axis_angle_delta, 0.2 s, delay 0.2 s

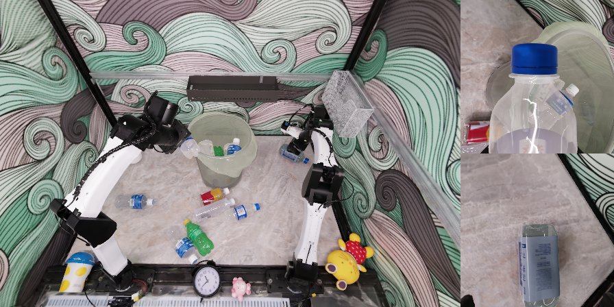R 562 -378 146, 48 21 -85, 77 -57 29, 94. L 387 102 352, 64 -20 -74, 43 -71 56, 55. Camera -127 -71 879, 64 0 -76, 1 -100 0

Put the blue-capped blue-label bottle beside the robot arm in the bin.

right position: 0.0 -0.9 -1.3; rotation: -0.50 0.56 0.67 1.5; gripper: 9.4
left position: 0.2 -1.4 1.8; rotation: -0.67 -0.60 -0.44 4.8; gripper: 4.8
